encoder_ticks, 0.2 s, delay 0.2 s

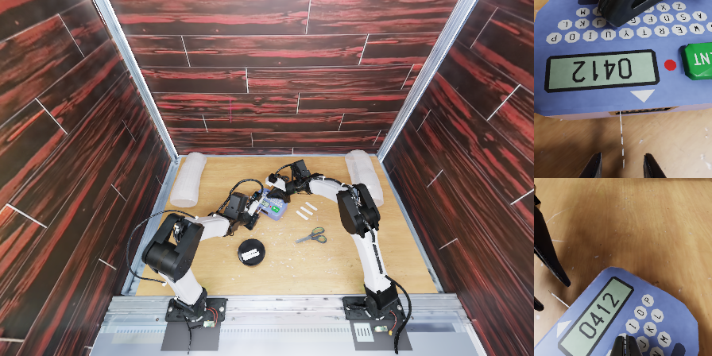R joints 26 134 99 -19 -51 -46, 433 46 67, 0 86 -51, 100 -1 -2, 0. L joints -24 95 42 6 9 11, 350 112 35, 52 -43 -74, -63 -78 0, 27. Camera -127 58 876, 63 0 -77, -1 -100 -1
2345,3569,3174,1829,1465,1528,0,1771,3134,2526,2112,2154,2168,27

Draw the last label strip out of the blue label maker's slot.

2344,3579,3166,1840,1470,1528,0,1770,3134,2526,2112,2154,2168,0
